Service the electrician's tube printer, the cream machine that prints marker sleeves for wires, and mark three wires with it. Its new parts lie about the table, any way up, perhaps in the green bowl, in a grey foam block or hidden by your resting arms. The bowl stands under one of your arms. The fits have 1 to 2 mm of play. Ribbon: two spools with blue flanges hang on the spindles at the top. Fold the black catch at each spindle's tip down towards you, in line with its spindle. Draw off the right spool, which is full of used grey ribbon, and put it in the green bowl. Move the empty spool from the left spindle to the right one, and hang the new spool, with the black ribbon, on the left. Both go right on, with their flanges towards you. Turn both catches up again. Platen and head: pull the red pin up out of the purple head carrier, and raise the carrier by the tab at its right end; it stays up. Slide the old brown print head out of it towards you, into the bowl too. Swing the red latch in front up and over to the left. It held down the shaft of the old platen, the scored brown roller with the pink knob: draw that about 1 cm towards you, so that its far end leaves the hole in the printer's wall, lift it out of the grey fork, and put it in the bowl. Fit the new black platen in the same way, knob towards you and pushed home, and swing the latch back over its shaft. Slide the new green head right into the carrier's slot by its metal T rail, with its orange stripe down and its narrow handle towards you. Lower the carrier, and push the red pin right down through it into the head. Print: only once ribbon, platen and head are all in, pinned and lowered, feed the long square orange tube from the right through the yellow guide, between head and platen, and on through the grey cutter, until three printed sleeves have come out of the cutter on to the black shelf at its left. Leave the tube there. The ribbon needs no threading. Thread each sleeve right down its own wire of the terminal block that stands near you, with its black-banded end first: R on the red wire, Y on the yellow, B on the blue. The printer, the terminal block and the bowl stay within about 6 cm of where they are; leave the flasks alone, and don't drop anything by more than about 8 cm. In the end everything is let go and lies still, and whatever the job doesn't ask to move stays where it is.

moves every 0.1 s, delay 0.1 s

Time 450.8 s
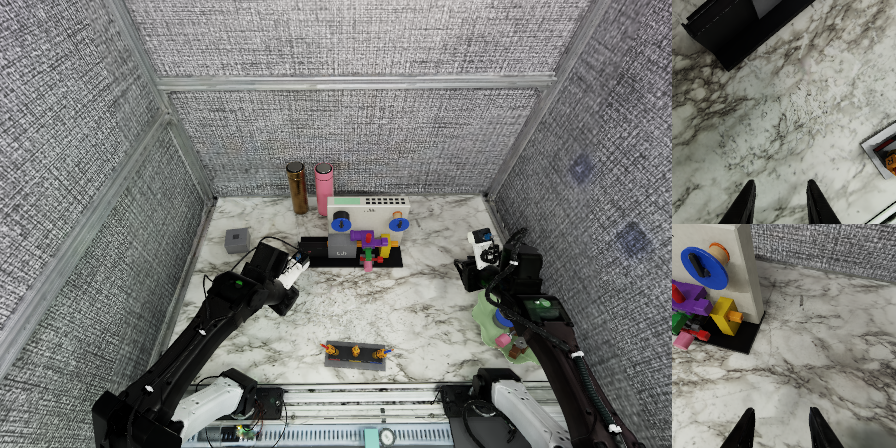C551 R576670357478556580597501526036 L460681340522588543579509440035

L485474535523483485500
L490478527518488489500
L491477525518489489500
L493477525517489490500
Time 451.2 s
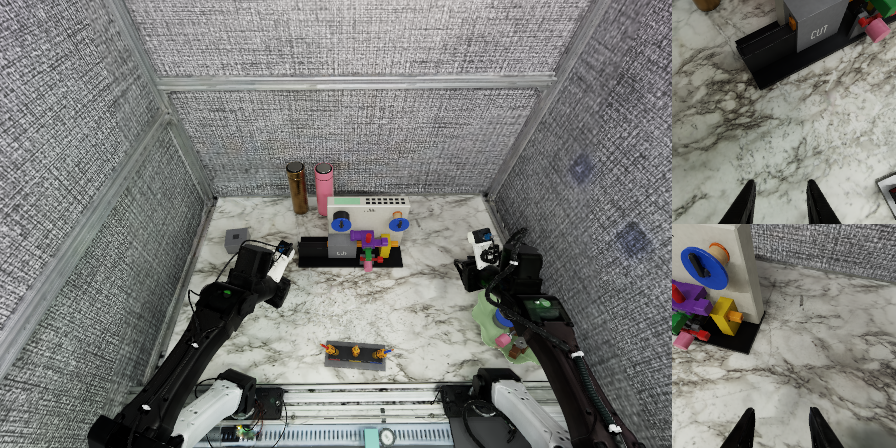C551 R576670357478556580597501526036 L455678346523578558588508454035

L490478524517488490500
L492479520515491492500
L492479518514492493500
L492480517514492494500
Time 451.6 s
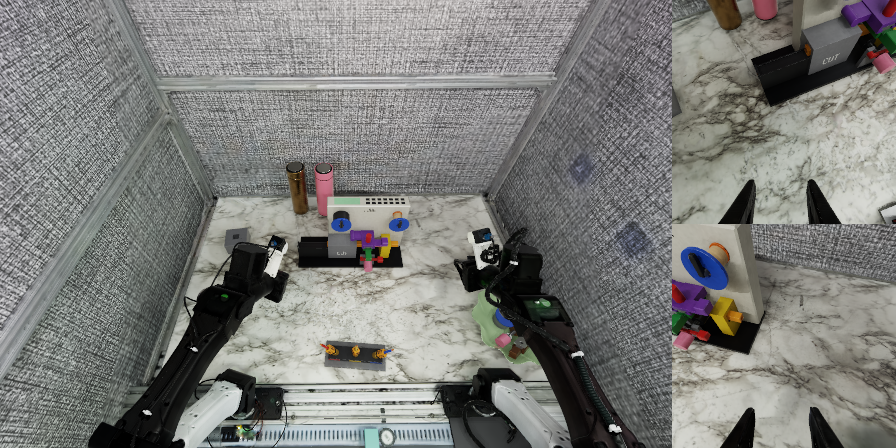C551 R576670357478556580597501526036 L454676350523572566593505462035

L492481516513492494500
L491481516513492494500
L490481516513492495500
L489480516514492495500
